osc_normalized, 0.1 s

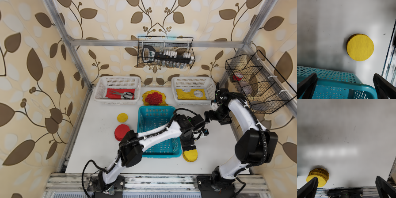R 300 -332 151, -1 0 -100, -7 -100 0, 93. L 195 -150 140, 5 -30 -95, -100 -10 -3, 92. Camera -99 76 900, 62 -1 -79, -1 -100 0

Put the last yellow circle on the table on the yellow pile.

[0.000, 0.000, 0.000, 0.000, 0.000, 0.000, -1.00, 0.030, 0.050, 0.015, 0.000, 0.000, 0.000, -1.00]
